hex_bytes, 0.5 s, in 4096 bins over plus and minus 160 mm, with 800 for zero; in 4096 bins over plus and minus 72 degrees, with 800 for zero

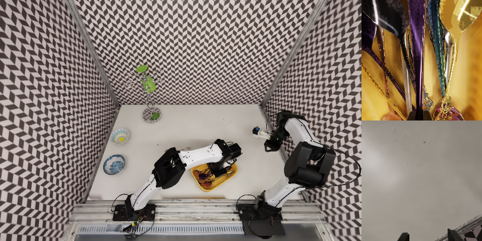R 481 754 414, 0 100 0, 64 0 77, 34. L 171 811 303, 0 100 0, 37 0 -93, 3. Camera 871, -1 78 63, 100 1 0

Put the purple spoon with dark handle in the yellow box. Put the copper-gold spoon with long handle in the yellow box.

800800800800800800A197AE7F97E47F87D6800C7D
